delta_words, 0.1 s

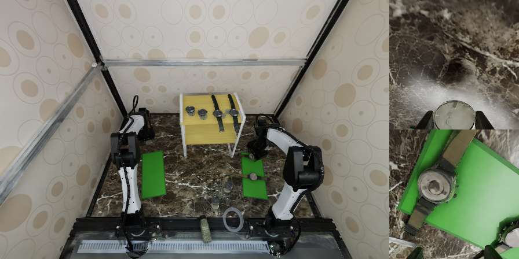R 339 798 465, -5 100 2, 41 4 -91, 55. L -290 832 591, -4 100 8, 93 0 37, 39. Camera 876, 1 77 64, 100 -1 0

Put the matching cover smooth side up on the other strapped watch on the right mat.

R left 27 up 19 near 10 tipaway 8 ccw 4 tipleft 6 close 1 L right 34 up 47 near 20 tipnear 1 ccw 3 tipright 5 close 3
